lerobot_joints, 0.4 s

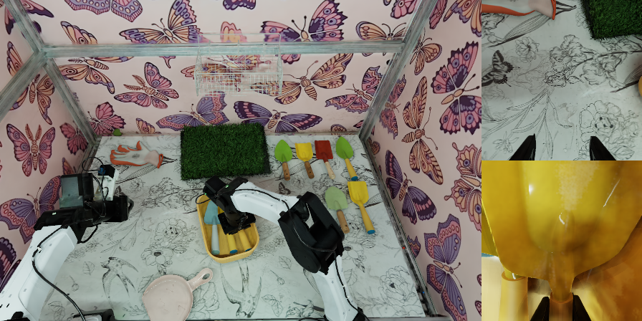R joints 44 121 90 -57 9 23, 308 -41 26, 12 -9 -99, 34 -93 13, 18. L joints 5 67 50 -35 12 5, 320 295 163, 62 -17 -76, -11 -99 13, 46. Camera -107 -40 888, 63 -1 -78, -2 -100 0
{"right_j1.pos": 43.8, "right_j2.pos": 121.1, "right_j3.pos": 89.5, "right_j4.pos": -56.8, "right_j5.pos": 9.3, "right_j6.pos": 23.4, "right_grip.pos": 20, "left_j1.pos": 4.8, "left_j2.pos": 67.2, "left_j3.pos": 50.4, "left_j4.pos": -34.8, "left_j5.pos": 12.4, "left_j6.pos": 4.7, "left_grip.pos": 50}

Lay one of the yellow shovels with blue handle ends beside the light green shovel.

{"right_j1.pos": 43.5, "right_j2.pos": 115.1, "right_j3.pos": 99.2, "right_j4.pos": -69.6, "right_j5.pos": 8.9, "right_j6.pos": 22.7, "right_grip.pos": 0, "left_j1.pos": 4.8, "left_j2.pos": 67.2, "left_j3.pos": 50.4, "left_j4.pos": -34.8, "left_j5.pos": 12.4, "left_j6.pos": 4.7, "left_grip.pos": 50}
